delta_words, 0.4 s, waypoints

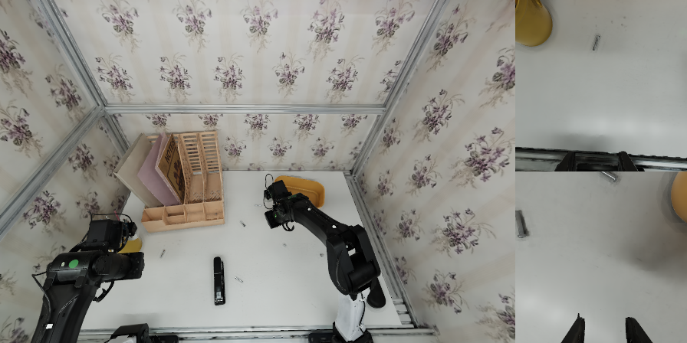R 81 799 469, -17 94 30, 90 2 43, 28. L -345 672 238, -4 94 33, 100 1 9, 28. Camera 883, 1 73 68, 100 -2 0

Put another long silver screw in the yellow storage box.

R left 83 down 20 near 141 tipnear 2 ccw 24 tipright 3 close 1 L right 0 close 1
